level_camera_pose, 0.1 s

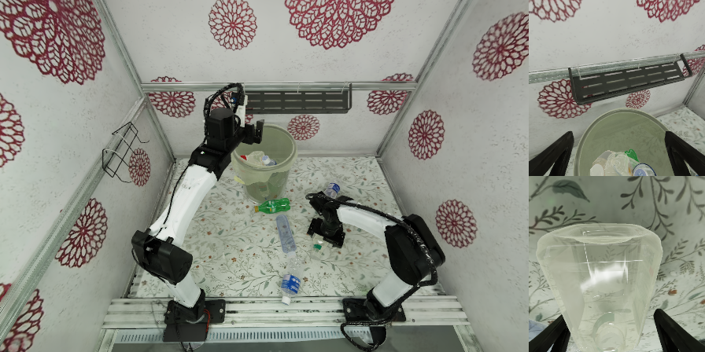R 233 849 364, 0 100 -2, 89 -1 -46, 86. L -55 442 606, 35 16 92, 94 1 -35, 93. Camera 892, 0 77 64, 100 1 0
R558712341500600498589499454086 L486610401535516592594501465093

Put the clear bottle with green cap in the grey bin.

R558714342499600499589501455086 L485618388533550580592501461094
